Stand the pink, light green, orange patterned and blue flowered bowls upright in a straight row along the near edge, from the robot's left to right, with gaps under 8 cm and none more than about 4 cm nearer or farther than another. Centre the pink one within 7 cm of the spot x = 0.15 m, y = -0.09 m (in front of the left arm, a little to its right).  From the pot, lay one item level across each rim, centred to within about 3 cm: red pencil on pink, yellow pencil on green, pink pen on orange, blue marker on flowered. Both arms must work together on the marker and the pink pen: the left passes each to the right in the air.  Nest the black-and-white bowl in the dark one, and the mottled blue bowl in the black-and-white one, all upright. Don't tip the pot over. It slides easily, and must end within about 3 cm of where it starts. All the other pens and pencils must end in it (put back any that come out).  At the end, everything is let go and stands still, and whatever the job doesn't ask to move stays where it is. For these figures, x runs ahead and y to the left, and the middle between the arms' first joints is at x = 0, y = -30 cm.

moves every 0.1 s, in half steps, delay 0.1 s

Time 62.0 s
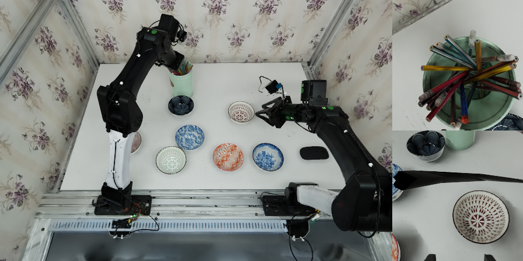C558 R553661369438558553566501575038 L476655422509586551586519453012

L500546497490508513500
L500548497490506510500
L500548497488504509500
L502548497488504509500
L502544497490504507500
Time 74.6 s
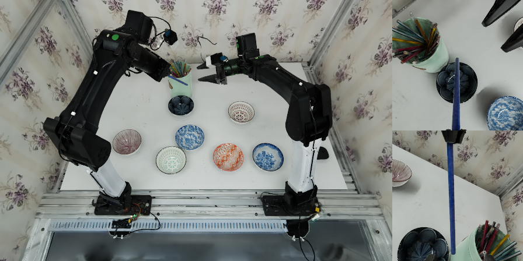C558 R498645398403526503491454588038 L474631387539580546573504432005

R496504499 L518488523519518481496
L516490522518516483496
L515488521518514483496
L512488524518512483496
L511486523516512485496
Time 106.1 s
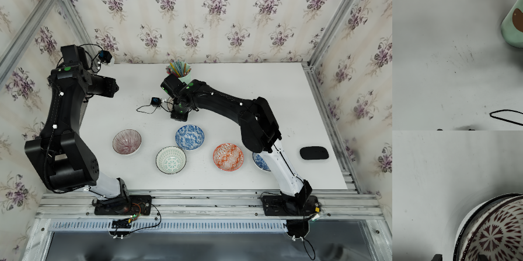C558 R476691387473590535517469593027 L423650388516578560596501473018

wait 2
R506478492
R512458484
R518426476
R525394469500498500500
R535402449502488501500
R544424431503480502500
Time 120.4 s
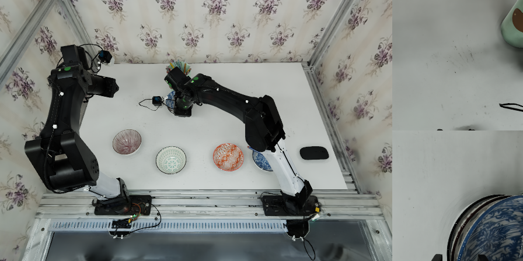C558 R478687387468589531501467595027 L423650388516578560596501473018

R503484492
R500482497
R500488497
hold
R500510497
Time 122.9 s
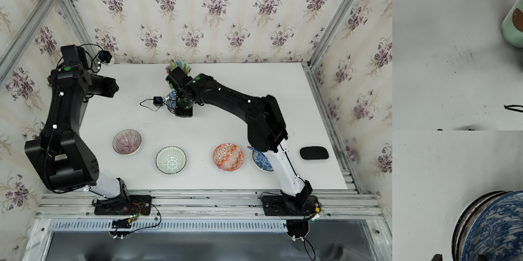C558 R478686386467589531501468595027 L423650388516578560596501473018

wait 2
R506482495 L518514479491506498500
R511466488 L535528456484514498500
R514458488 L542532447480516497500
R515436486 L553540432474522498500
R515412486504500505500 L561544428472524497500
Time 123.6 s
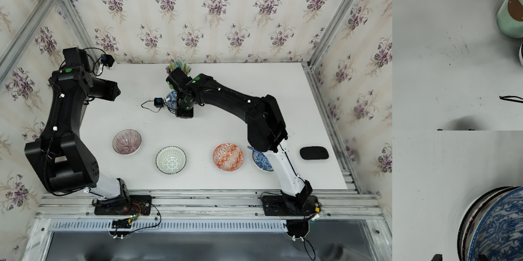C558 R480686384469591529500470595028 L425653384518581555595499470018

R516392485505502506500 L564550420470526497500
R540392483505506514500 L565552416468526496505
R563400479505512521500 L563550415468526496505
R581418478502516524500 L562548416466526495500
R584434485503522530500 L560548415466526495500
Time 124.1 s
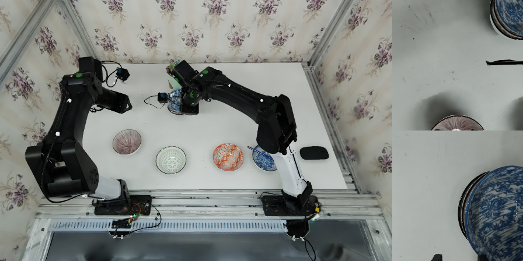C558 R487676381468590529503471596028 L435660372526589538590492458022

R576448489504522535500 L560546415466526495500
R572458486503522537500 L561548411466526495500
R540460493505516531500 L544532433475520497500
R538456496506516532505 L543532432475518497507
R544456495507518535505 L545534429474520495507
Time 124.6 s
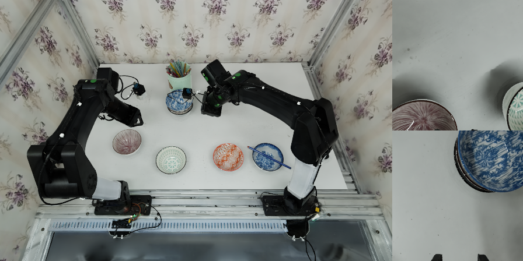C558 R504671378461587532519474595029 L445667360531593520583483447023

R568464483504520535500 L555542416468524496500
R549460491506516529500 L540532433474516495500
R545454493507516530500 L538528436475514497500
R548460493506516532500 L539530434475514497500
R567470480502518534500 L547536423471518496500
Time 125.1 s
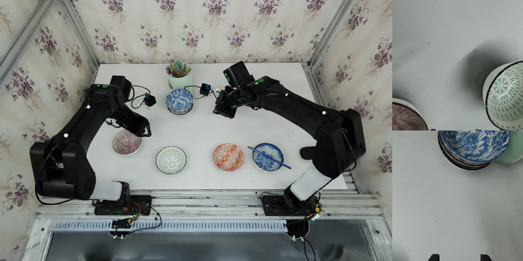C558 R516669376454581537533477592032 L452673351533594505577476440028

R551468488504516528500 L535526439475512497500
R547462490506514529500 L518514459482506497500
R548464489506514532500 L507506473487500498500
R565472479502516534500 L506506475487500498500
R551472485503514527500 L505506476487500498500
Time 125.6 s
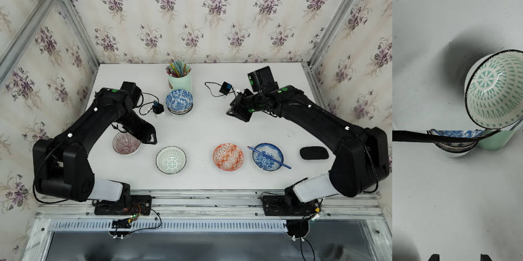C558 R530667374448575542546484587032 L457676346534594497572472437028

R544468485504512528505 L505506476488500499500
R545472483504510528505 L504508478488500499500
R557480477503512530500 L503506482490500500500
R550478483504512525500 L502502491
R533476482505506524500
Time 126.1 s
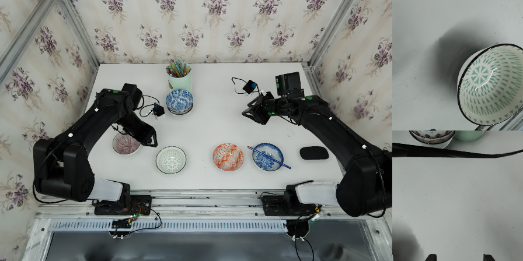C558 R544664372445568548559491580037 L458676343535593493572468438028

R525478483505504521500
R520484483503504520500
R519486484504504515500
R512486484503502512500
R511488486503500512500
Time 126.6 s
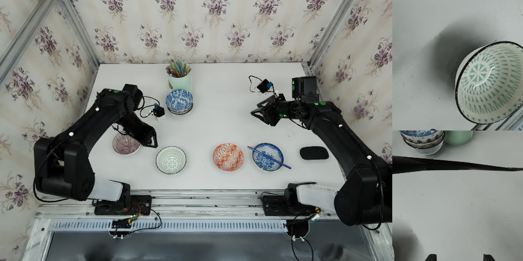C558 R550662371442563552564497576037 L458677342535593491572467439028

R509490484502500511500
R510494483502500511500
R509494482503500510500
R506494482503498510500
R499492484502498507500
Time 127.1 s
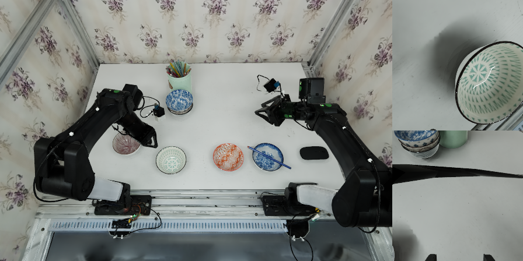C558 R554661371441560554567500574037 L458677342535593491572467439028

R494494485504496505500
R494496485
R494494485
R494494485
R494494491
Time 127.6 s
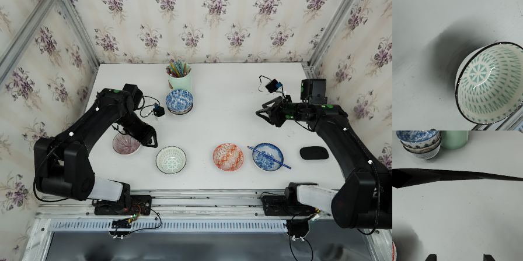C558 R554661370439559553567501575037 L458676343535593491572467439028

R496498495
hold
hold
hold
R500496503
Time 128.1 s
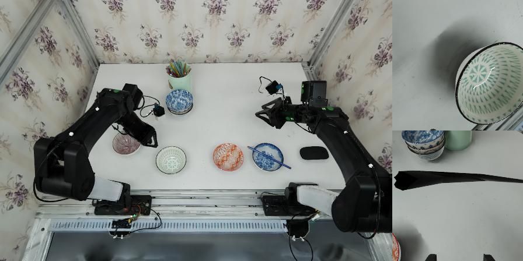C558 R553661369438558553566501575037 L458676343535593491572468439028

R500496503
R500496503
R500496503
hold
L514528495
L526554492
L523552489
L519560491
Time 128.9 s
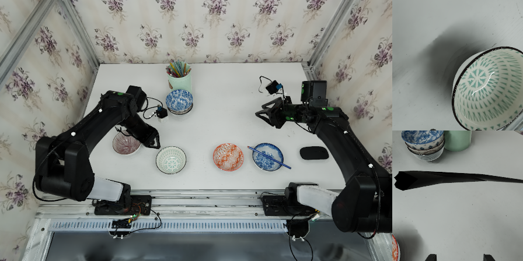C558 R553661369438558553566501575037 L460680342535593491571468437028

L520564500
L522568497
L518560496
L512542504
L506530505
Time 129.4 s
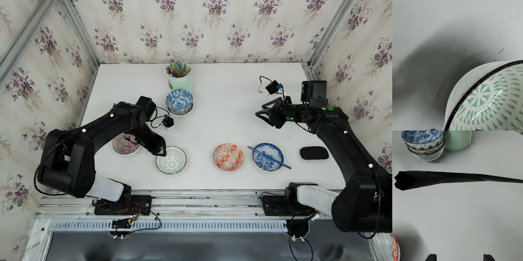C558 R553661369438558553566501575037 L465690340534593490571467438028

L502522501502496501493
L498516496502498501493
L496514492499498502474
L494512491498498503478
L494512491498498503492
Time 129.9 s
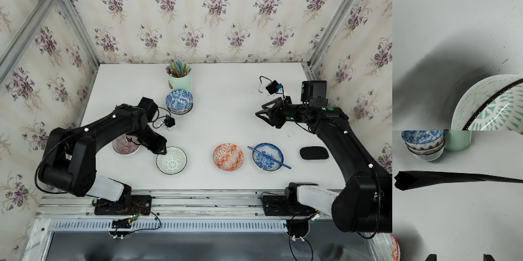C558 R553661369438558553566501575037 L466692341535593492571468438007

L494510491499500502495
L494510491498500503495
L493510492498500503495
L493488492
L493468492
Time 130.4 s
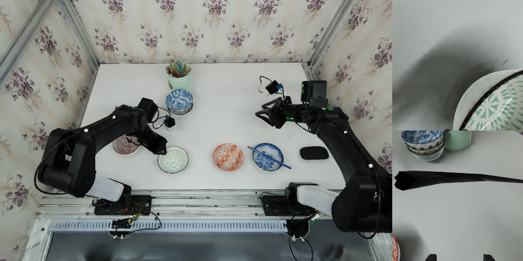C558 R553661369438558553566501575037 L466692341536593493571468438006

L492448494
L495428496
L502434504
L505450504
L503470500
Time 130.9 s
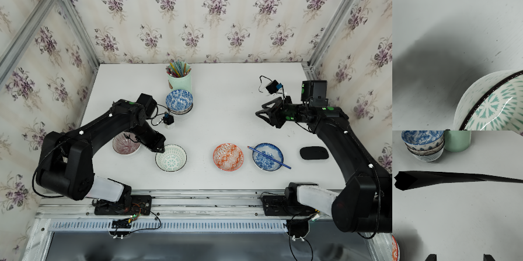C558 R553660369438558554566501575037 L465686341533594492572469438006

L503476500
L506476505
L507476508504500495495
L507478508505500494495
L507482508504500495495
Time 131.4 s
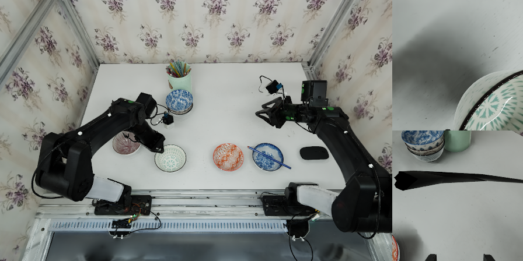C558 R553660369438558554566501575037 L464684340532594491573469439006

L506490502
L506496499
hold
hold
hold
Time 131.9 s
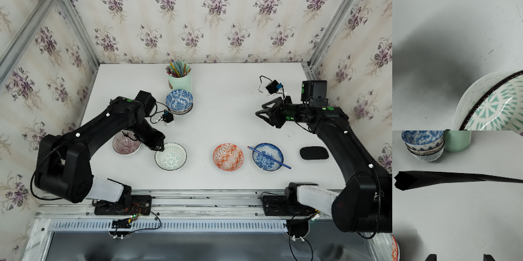C558 R553660369438558554566501575037 L465683341534594492572469438006

hold
hold
hold
L526502505
L554502508
L578504513
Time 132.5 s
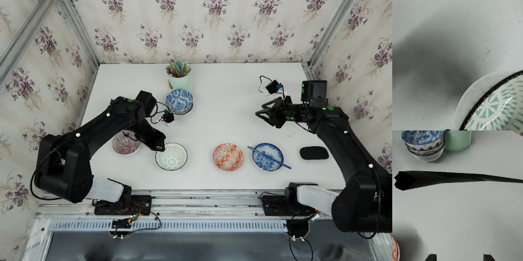C558 R553660369438558554566501575037 L467683340534594491571468438006

L580504520
L568504523503492500495
L549518521503490500495
L531528518504492501495
L521536518503492502495
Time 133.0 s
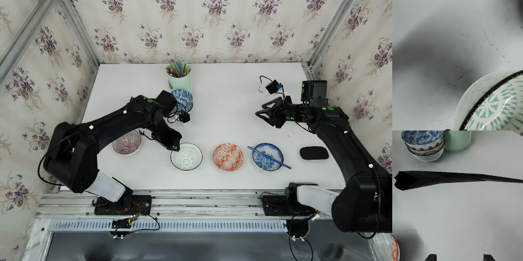C558 R553660369438558554566501575037 L480683341535593489570467437006

L513532512503494502495
L504536508502496504495
L498536503
L496538502
L494540501501498506495
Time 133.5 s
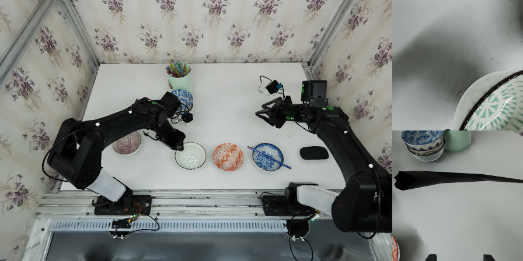C558 R553660369438558554566501575037 L483686342536593491571466438006

L494536501
L494534501
L495532504
L496528502
L494524501
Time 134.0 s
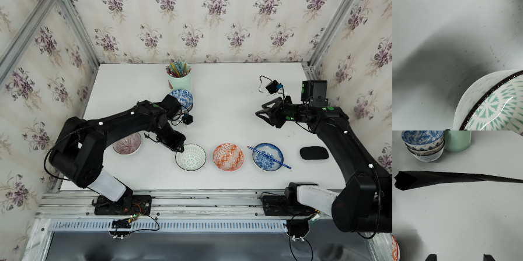C558 R553660369438558554566501575037 L483689342536593491571466438006

L493522500501500506523
L493520500501500506523
L491520498500500507518
L492520497500500507500
L491518498500500507500
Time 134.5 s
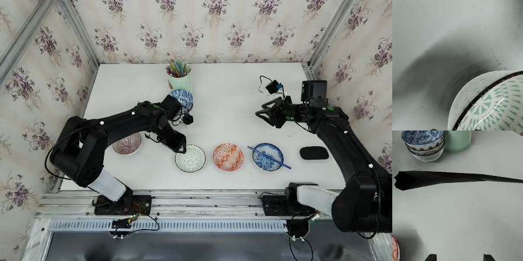C558 R553660369438558554566501575037 L483690343536593491571466438027

L493510500
L493504502
L496502502
hold
hold
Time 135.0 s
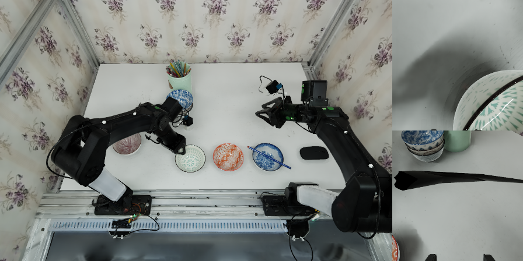C558 R553660369438558554566501575037 L482692343534594492572468438027

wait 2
L492478501
L483458502
L479426505
L478396509
L458402506515502506500
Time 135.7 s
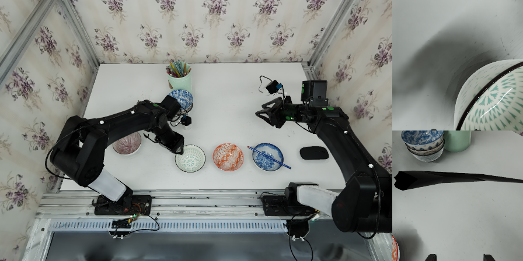C558 R553660369438558554566501575037 L480688342532594490573469439027

L432424494520502517500
L434458486515502521500
L421476486517502528500
L413490490523502532500
L429494492520502527500
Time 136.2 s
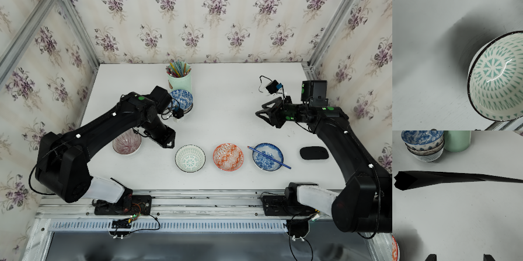C558 R553660369438558554566501575037 L471677342524597501575482436027

L422494492523502529500
L415496494525502533500
L429498495520500527500
L428494496523500527500
L433494500523500527500
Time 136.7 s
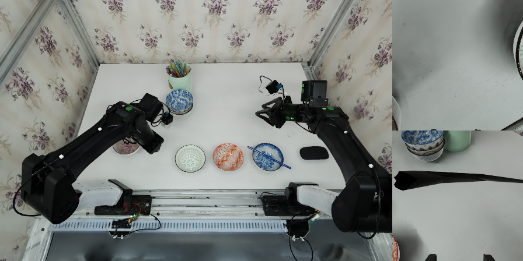C558 R553660369438558554566501575037 L459677340508599514576503435027

L430496498523500527500
L447492501517500520500
L453492503514500518500
L459494502512500517500
L458496499512500517500
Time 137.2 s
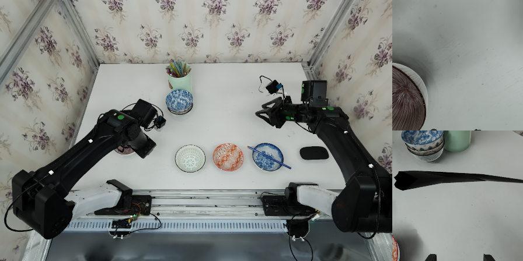C558 R553660369438558554566501575037 L450677339496597524574519436027

L463494500512500514500
L467492501510500513500
L469494502509500512500
L470494500509500512500
L470494500509500512500
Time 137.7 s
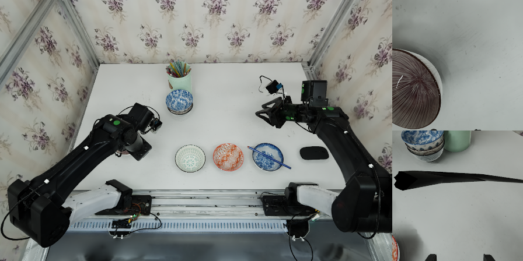C558 R553660369438558554566501575037 L445677338490595529572527437027

L476494502508500509500
L483494502505500506500
L488494503
L490494503
L490494503
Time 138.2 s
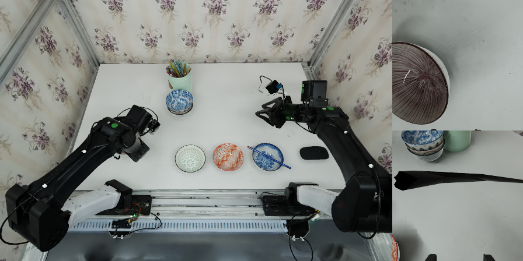C558 R553660369438558554566501575037 L443677338487594531571531437027

L490494503
L493494502
L496494502
L497496500
hold
